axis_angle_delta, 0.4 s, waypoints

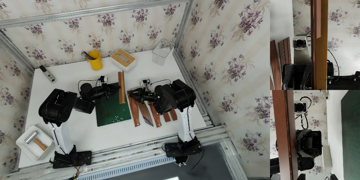R 331 -37 100, 27 96 -3, -5 -1 -100, 25. L 361 32 135, 26 -96 -2, 2 -1 100, 4. Camera -96 -36 877, 50 -3 -86, -9 -100 -1

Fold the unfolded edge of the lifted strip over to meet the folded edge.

right position: -0.1 0.8 1.1; rotation: 0.11 -0.93 0.36 1.6; gripper: 2.6
left position: 0.0 0.0 0.0; rotation: -0.35 -0.94 0.00 0.1; gripper: 0.0
